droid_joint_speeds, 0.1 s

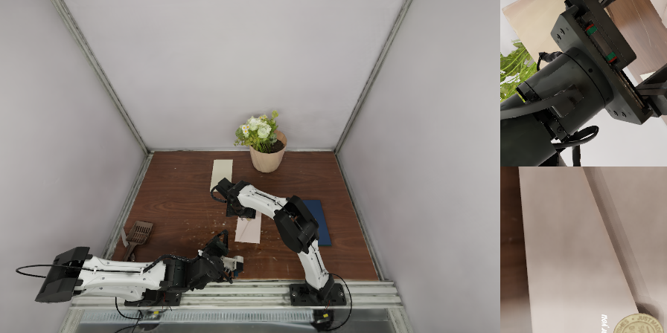R joints 46 120 93 -55 11 51, 310 -21 50, 17 -7 -98, -11 -99 5, 80. L joints -84 67 32 0 -58 88, 171 36 179, 89 -34 -31, -8 55 -83, 0. Camera -107 -60 903, 63 0 -77, 0 -100 -1

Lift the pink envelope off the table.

[-0.01, 0.03, -0.09, 0.11, -0.02, 0.00, 0.12, 0.00, 0.00, 0.00, 0.00, 0.01, 0.00, 1.00]
